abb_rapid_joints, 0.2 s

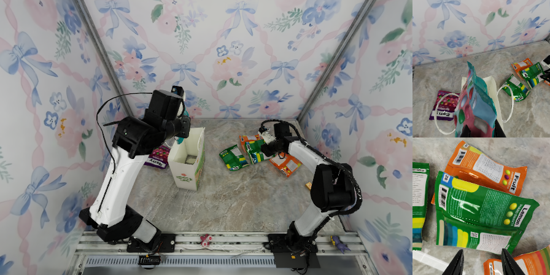R joints 5 101 73 -32 -5 -24, 435 -255 100, 49 13 -86, 46 -88 13, 43. L joints -33 88 130 -79 -14 -12, 311 158 441, 78 -21 -60, -25 -97 2, 21. Camera -116 78 887, 62 -1 -78, 0 -100 1
T_ROB_R: MoveAbsJ [4.9,101.0,73.1,-31.5,-4.7,-23.6], vmax, fine, tool0;
T_ROB_R: g_MoveTo 43.1;
T_ROB_L: MoveAbsJ [-32.6,87.6,129.5,-79.4,-14.0,-11.9], vmax, fine, tool0;
T_ROB_L: g_MoveTo 21.1;

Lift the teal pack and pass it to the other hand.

T_ROB_R: MoveAbsJ [4.2,98.7,72.2,-31.5,-6.8,-21.1], vmax, fine, tool0;
T_ROB_R: g_MoveTo 43.9;
T_ROB_L: MoveAbsJ [-34.2,80.1,121.6,-57.8,-17.2,-5.9], vmax, fine, tool0;
T_ROB_L: g_MoveTo 18.2;
